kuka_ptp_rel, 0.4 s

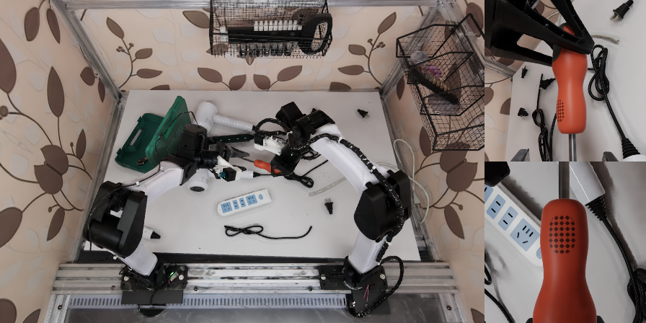R joints 29 106 94 -71 -19 -28, 301 -77 152, -6 34 -94, 84 -50 -23, 31. L joints -22 97 54 5 56 85, 326 27 161, 11 -93 -35, -64 20 -74, 44. Camera -91 20 946, 47 1 -88, 0 -100 -2

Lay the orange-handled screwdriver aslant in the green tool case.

R: GRIP(0.0)
L: PTP_REL {A1 -4.06, A2 3.56, A3 0.60, A4 6.11, A5 -3.20, A6 -4.06}
L: GRIP(44.9)
